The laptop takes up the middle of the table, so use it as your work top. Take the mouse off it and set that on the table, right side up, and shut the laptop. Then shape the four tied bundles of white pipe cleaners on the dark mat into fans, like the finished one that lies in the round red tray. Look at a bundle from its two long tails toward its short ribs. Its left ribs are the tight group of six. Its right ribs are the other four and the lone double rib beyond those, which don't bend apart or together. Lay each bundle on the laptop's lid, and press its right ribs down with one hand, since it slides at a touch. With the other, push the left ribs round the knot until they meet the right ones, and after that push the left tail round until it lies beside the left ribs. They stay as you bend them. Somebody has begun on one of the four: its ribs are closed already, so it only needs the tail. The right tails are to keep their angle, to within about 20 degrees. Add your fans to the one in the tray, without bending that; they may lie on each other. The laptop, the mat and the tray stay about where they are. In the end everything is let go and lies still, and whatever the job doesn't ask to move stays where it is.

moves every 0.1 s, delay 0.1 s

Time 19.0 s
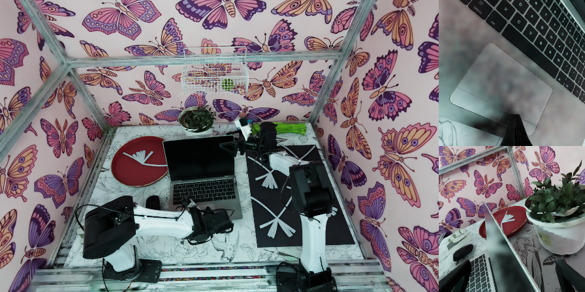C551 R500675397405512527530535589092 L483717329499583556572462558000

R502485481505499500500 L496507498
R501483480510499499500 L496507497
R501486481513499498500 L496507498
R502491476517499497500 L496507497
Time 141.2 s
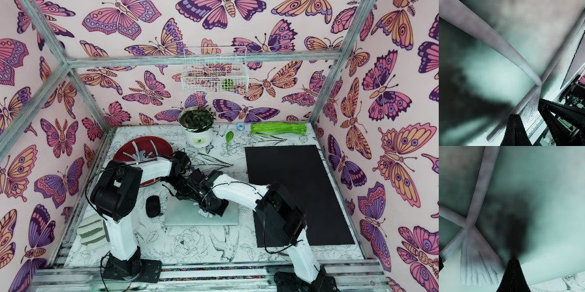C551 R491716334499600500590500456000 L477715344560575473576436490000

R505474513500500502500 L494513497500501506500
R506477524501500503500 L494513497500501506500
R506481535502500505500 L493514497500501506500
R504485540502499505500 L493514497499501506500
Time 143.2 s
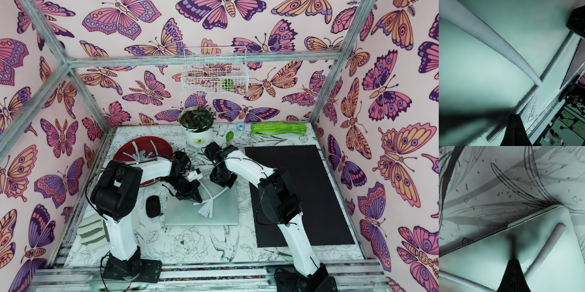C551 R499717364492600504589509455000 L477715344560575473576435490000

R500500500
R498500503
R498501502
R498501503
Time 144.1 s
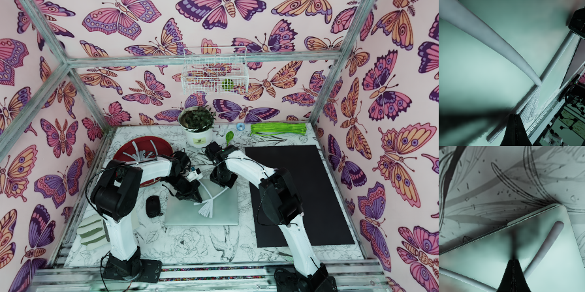C551 R499716364492600504589509455000 L477715344561575473575435490000

R509501488498497499500 L494514497500501507500
R515502479497498498500 L494514497500501507500
R517500473497498497500 L493514497500501507500
R517500468497498495500 L493514497500501507500
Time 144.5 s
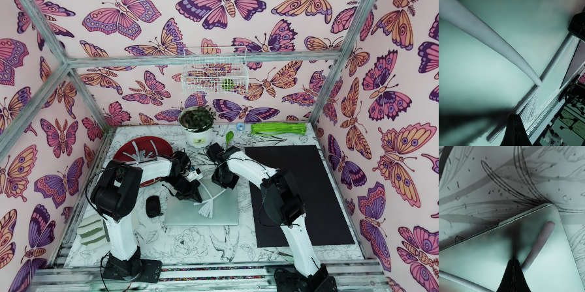C551 R501717362492600503589508456000 L477715344561575473575435490000

R513501467497498495500 L493514496500501507500
R509501465497499495500 L493513496500501507500
R502501462497499496500 L493513496500501507500
R498501461498499497500 L493513496500501507500
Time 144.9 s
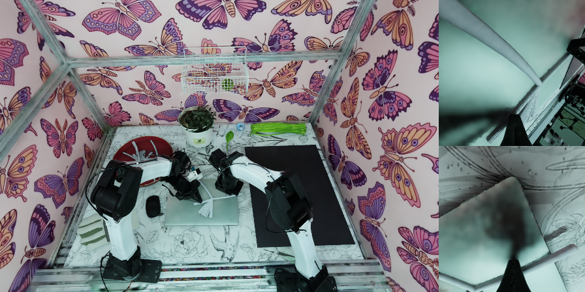C551 R505717354497600501590504457000 L477715344561575473575435490000

R494502462 L493513496500501507500
R490502463 L493513496500501507500
R486502467 L493513496500501507500
R482502468 L493513496500501507500
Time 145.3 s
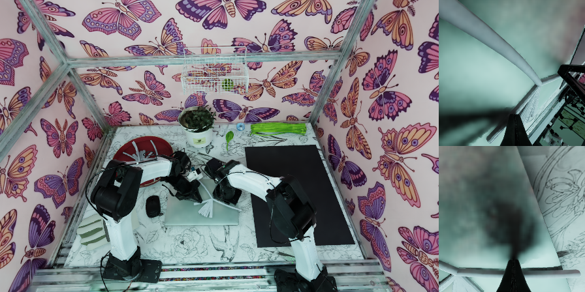C551 R503717344499600501591501458000 L477715344561575473575435490000

R478502471 L493513496499501507500
R475503472497502501500 L493513496500501507500
R479503478497502501500 L493513496500501507500
R483503485497502501500 L493513496500501507500
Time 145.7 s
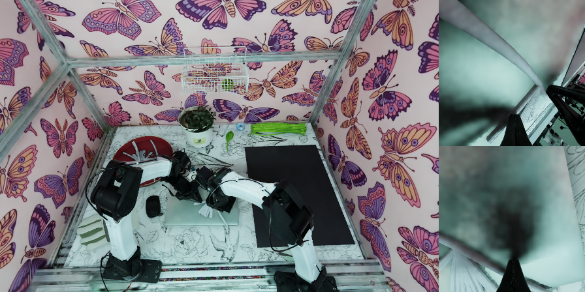C551 R497717337499600502591501459000 L477715344561575473575435490000

R490501491497502501500 L493513496500501507500
R494500493 L493513496500501507500
R503495496 L493513496500501507500
R510490499 L493513496500501507500
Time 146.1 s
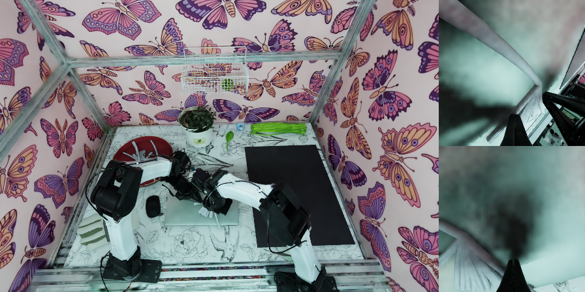C551 R494717335499600501590501457000 L477715344561575473575435490000

R510490499 L493513496500501507500
R510483500 L493513496500501507500
R508478499 L493513496500501507500
R506474499 L493513496500501507500
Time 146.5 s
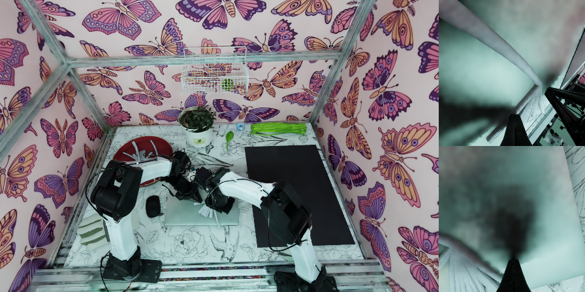C551 R498717336501600499589499455000 L477715344561575473575435490000

R503472499501498503500 L493513496499501507500
R501473500501498503500 L493513496499501507500
R502476499501498503500 L493513496500501507500
R502477500500498503500 L493513497500501507500
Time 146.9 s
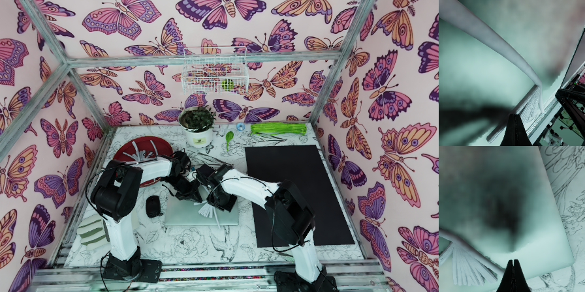C551 R499713337501600499589499455000 L477715344561575473575435490000

R503478499500498503500 L493513497500501507500
R502477500501498503500 L493513496500501507500
R501480499501498503500 L493513496500501507500
R499482498501498503500 L493513496500501507500
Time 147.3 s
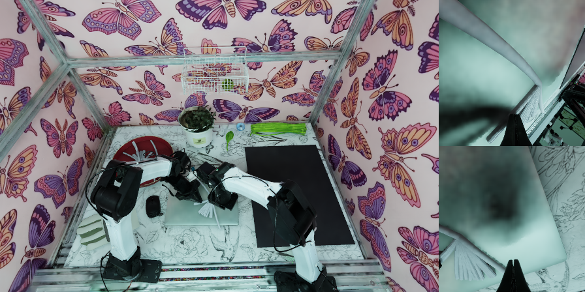C551 R500710337501600499589498455000 L477715344561575473575435490000

R499484498501498503500 L493513496500501507500
R499485498501498503500 L493513496500501507500
R498485499501498503500 L493513496500501507500
R498485499501498504500 L493513496500501507500
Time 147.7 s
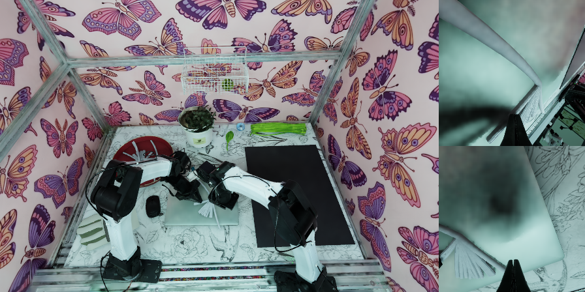C551 R501710337502600498589498455000 L477715344561575473575435490000

R498487499501498503500 L493513496499501507500
R498491499 L493513496500501507500
R499498499 L493513496500501507500
R500502499 L493513496500501507500
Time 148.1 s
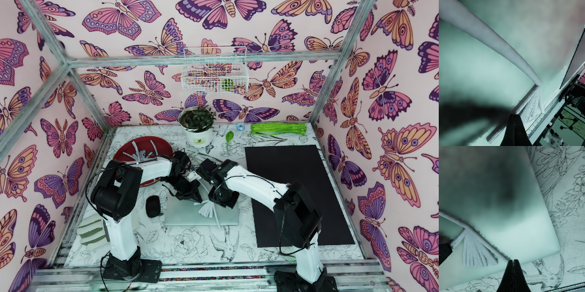C551 R500706337499600500590501457000 L477715344561575473575435490000

R500503499 L493513496500501507500
R500503499 L493513496500501507500
R501503500 L493513496499501507500
R500503500 L493513496499501507500
R500503500 L493513496500501507500
R501503500 L493513497500501507500
R501502500 L493513497500501507500
R500502500 L493513496500501507500
R510500498499501500525 L493503496500501507500
R519498496499501500525 L493493496500501507500
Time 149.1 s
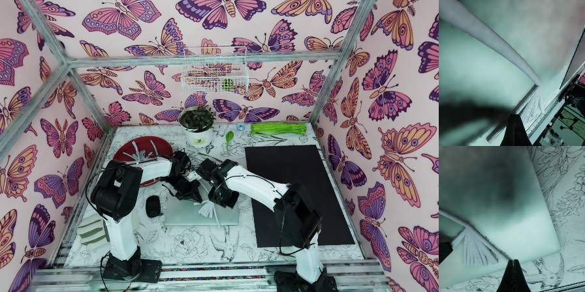C551 R500705337498600500590501457005 L477715344561575473575435490000

R530495492500500500540 L494479497500501507500
R537489493501500501526 L494464496500501507500
R526486496503499502513 L494463497500501505500
R526486497503499503511 L499465500503494506525
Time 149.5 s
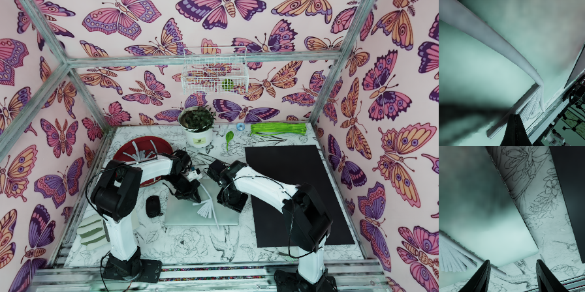C551 R510705334501600497590498456049 L475714343555579471580441489000

R530490495502498502511 L504469503506488509525
R538491491501498501506 L508472506507483512530
R541488493 L510474509508480513516
R541487492502498501500 L510477513508478514508
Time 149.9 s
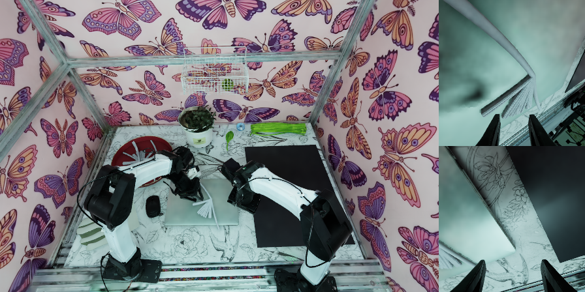C551 R521702333499600498589500455059 L476709343546586478587451493035

R541488490501497501500 L510479516509477514500
R539490488500497500500 L511478520510476514500
R535492489500497500500 L511475522512477512500
R524495491500497499500 L509475520510481507500
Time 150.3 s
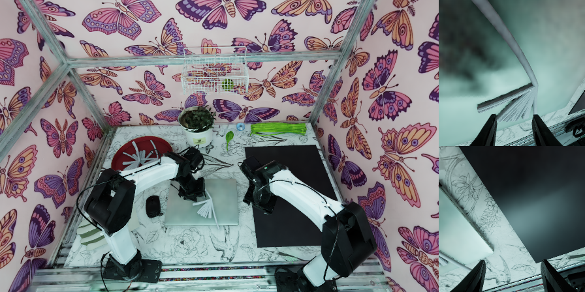C551 R534698331498600500589502454059 L478709344531594489595470506039

R519496491499497499500 L508478519510481508500
R517497492499497499500 L508480518509481509500
R515498493 L509481515508484507500
R511499494 L509486513507483508500
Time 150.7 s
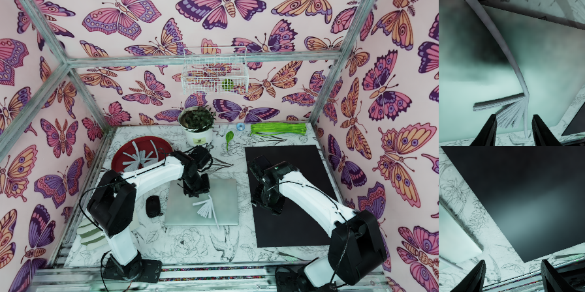C551 R540696330499600500590501456059 L481706349521598502596479518039

R505499495 L506491512506482510500
R502500495 L505491512506484509500
R502500495 L505491511507484509500
R502500496 L503490510507483509500
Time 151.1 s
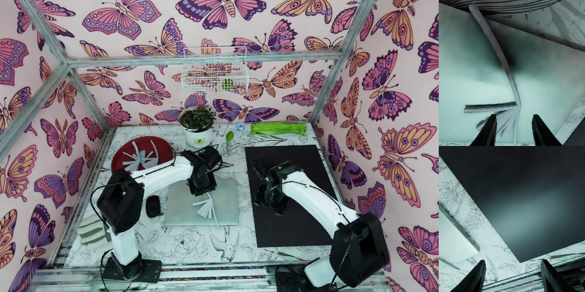C551 R542696330499600500590501456059 L483707351509599509595488529039

R501501496 L504490510506484509500
R501500497 L504490509507482511500
R500500498 L501491508508480513500
L499489505506484510500
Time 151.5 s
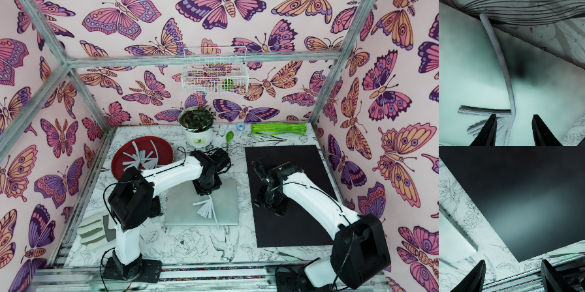C551 R542696329499600499590501456059 L485708354496599515591497541039

L496488503505489505500
L494487502503493502500
L496486502503495500500
L498486502502496500500
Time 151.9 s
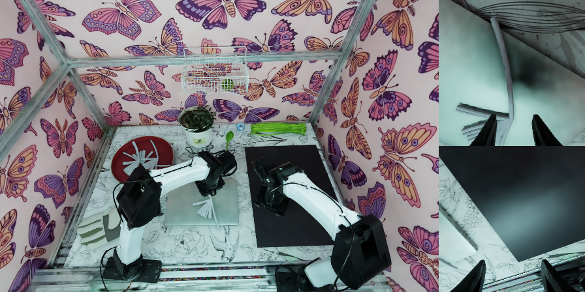C551 R542696329499600499590501456059 L485709354488598518587502549039

L499487502502497499500
L500487502502498499500
L501489502
L501491502
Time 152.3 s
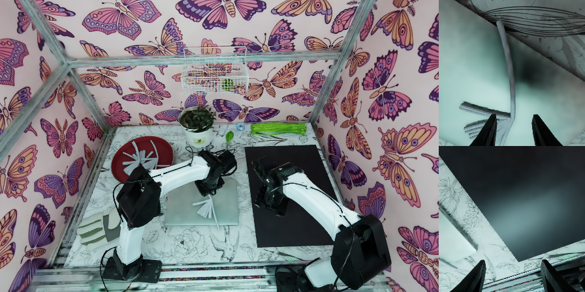C551 R542696329499600499590501456059 L484707354486597518586503551039

L501492501
L501494501
L501495501
L501497501
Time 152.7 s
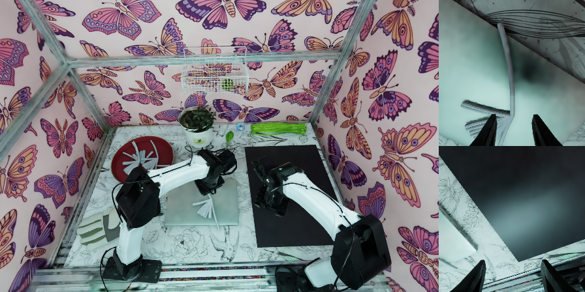C551 R542696329499600499590501457059 L484706355487597519586502552039

hold
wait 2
L500515501499499499500
L499530502499498498500
L499538501
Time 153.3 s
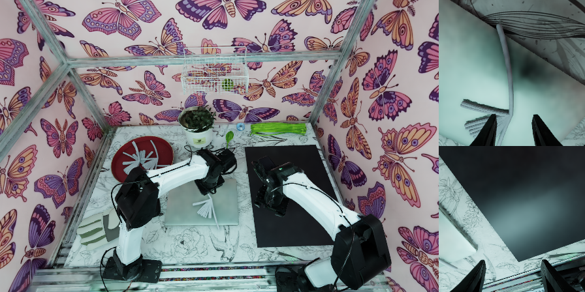C551 R542696329499600499590501457059 L485706355488597520586500552039

L499542499
L501535501
L501531501
L499528499497499500495
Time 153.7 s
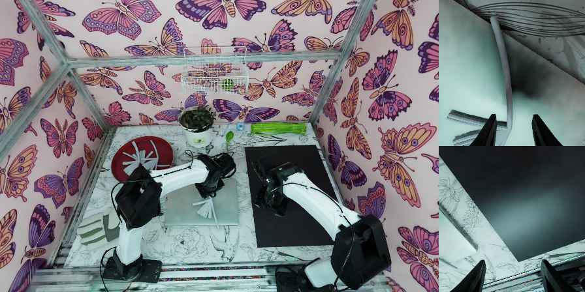C551 R542696329499600499590501457059 L485712355490597521586498552039

L497525497496499501495
L496523496496499502493
L496522496495499502493
L495522495495499503493
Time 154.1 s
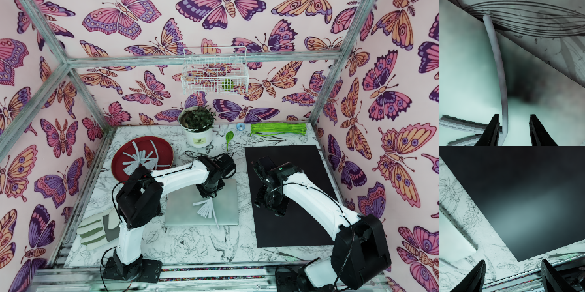C551 R542696329499600499590501457059 L486713356491597523585496552031

L495522495495499503493
L495519495495499502493
L497511496497499501493
L498507497498500500493
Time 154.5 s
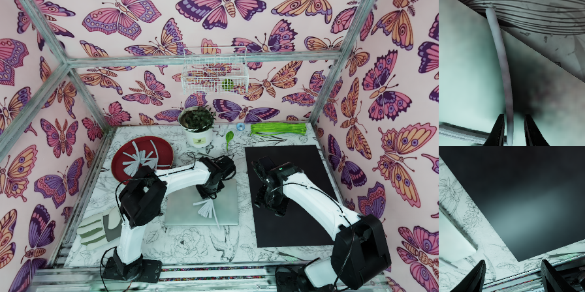C551 R542696329499600499590501457059 L485717355489597520585499552020

L499507497498500500493
L499507497498500500493
L500507498498500499494
L501507499499500499495
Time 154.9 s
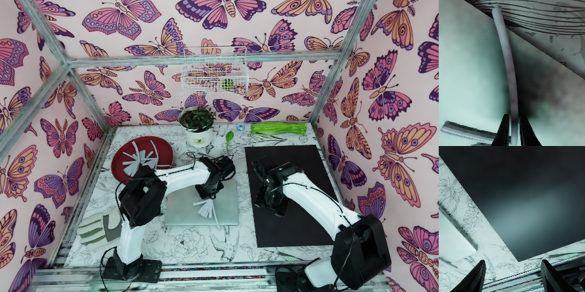C551 R542696329499600499590501457059 L484717355487597519585501552010

L502507499499500499495
L503507499499500499495
L503507499
L503507499
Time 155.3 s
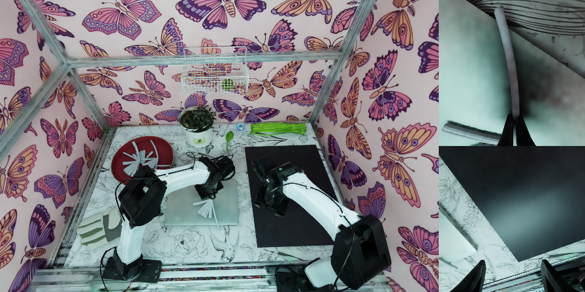C551 R542696329499600499590501457059 L483717355487597518585501553004

L503507499
L503494499499500499506
L503482499
L502465499
L503448501
L501453501
L498465499
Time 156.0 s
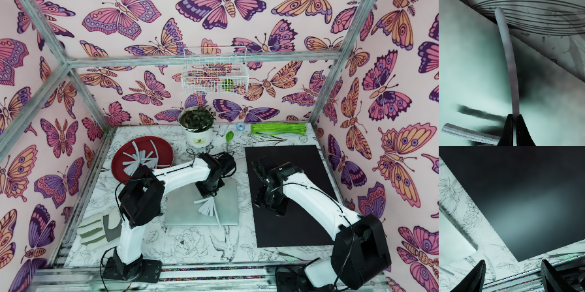C551 R542696329499600499590501457059 L485711355488598517585501553004

L495477496
L496479497
L498479499
L500479500503500498500
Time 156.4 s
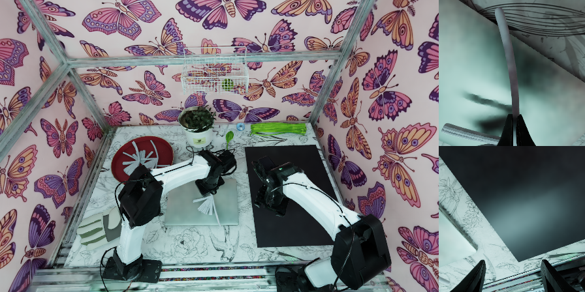C551 R542696329499600499590501457059 L484709354486598516585503553004

L501480502503500497500
L502484503503500497500
L501491502
hold
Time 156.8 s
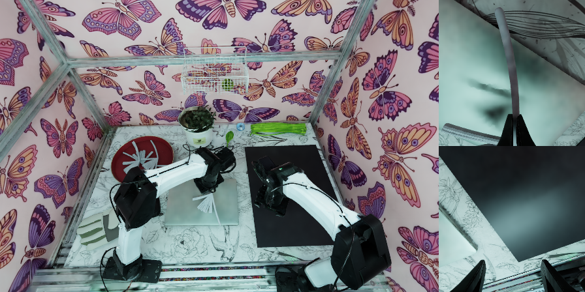C551 R542696329499600499590501457059 L484703355489598518585500553004

L499503500
L500503500
L500503500
L500503500
L500503500
L500503500
L500503500
L500502500
L500502500
L488502510500501501500
L477502519500502501500
L467502527500503501500
